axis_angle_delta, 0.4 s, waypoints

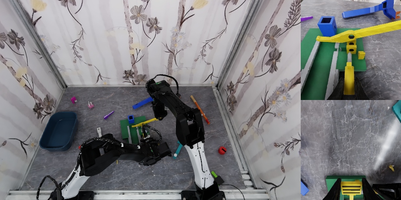R 410 -117 103, 2 -7 -100, -97 -23 0, 31. L 308 -31 30, 84 20 -50, 23 -97 1, 14. Camera -128 -65 903, 64 0 -77, 0 -100 0

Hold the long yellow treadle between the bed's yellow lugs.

right position: 0.0 0.0 -0.8; rotation: -0.79 0.38 0.48 0.8; gripper: 0.0
left gripper: 0.0
